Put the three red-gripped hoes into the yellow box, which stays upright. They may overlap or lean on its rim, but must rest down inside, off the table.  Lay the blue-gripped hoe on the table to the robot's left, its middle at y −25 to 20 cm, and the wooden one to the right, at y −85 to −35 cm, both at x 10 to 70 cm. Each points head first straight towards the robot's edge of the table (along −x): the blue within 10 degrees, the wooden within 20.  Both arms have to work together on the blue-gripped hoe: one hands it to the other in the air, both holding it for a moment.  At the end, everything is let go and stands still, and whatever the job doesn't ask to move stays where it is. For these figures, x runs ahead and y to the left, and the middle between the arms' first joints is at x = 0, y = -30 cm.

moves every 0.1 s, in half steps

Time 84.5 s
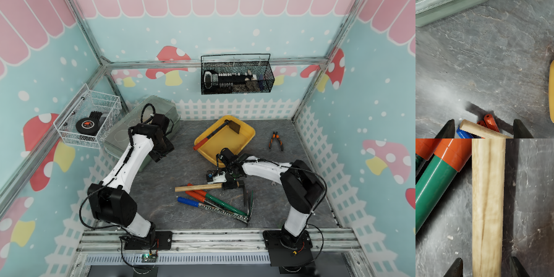C551 R513710344468595497492500600041 L443669367496596528575485564053

R499516499
R499514499
R499516499
R499514499
R499512499497500497460
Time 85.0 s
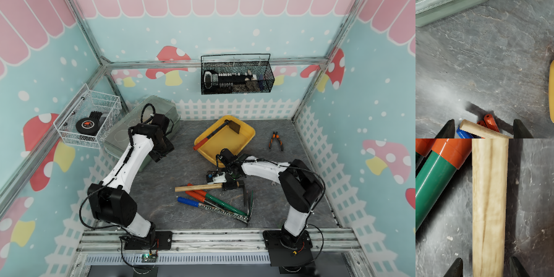C551 R513711344469595496492501600033 L443669367496596528575485564053

R497506500499500499460
R497502497497500500476
R497502497497500500476
R499502499497500500476
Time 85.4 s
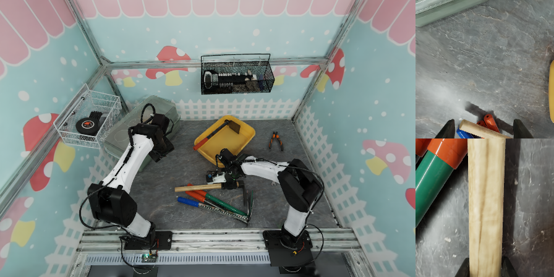C551 R513711345470595496492501600025 L443669367496596528575485564053

R496486499
R492470501
R490436499
R490404499
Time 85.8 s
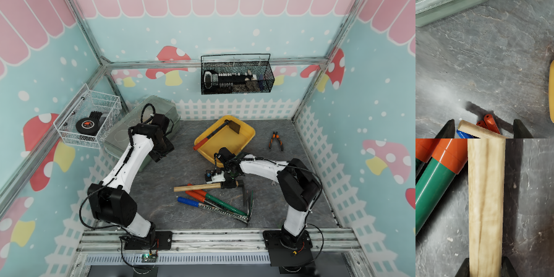C551 R512708345471596494491503600025 L443669367496596528575485564053

R490372499
R496350496
R504332493
R511326488
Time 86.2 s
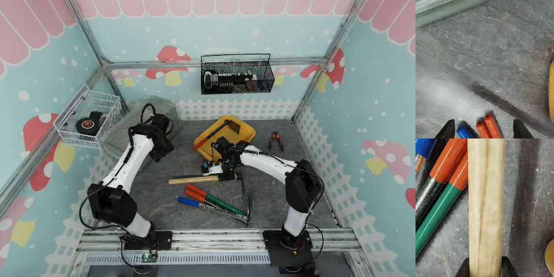C551 R508690347470595495491502600025 L443669367496596528575485564053

R519374482
R523424477
R525464474
R519474482
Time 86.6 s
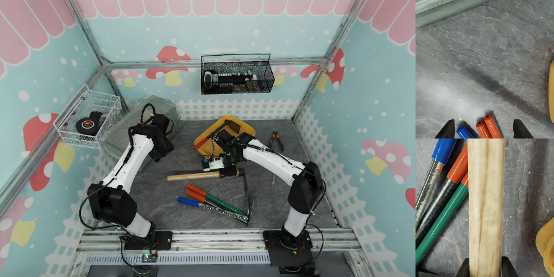C551 R510681346471596493491505600025 L443669367496596528575485564053

R509470492
R507470495506502505490
R505470497506502505490
R504474498506502505490
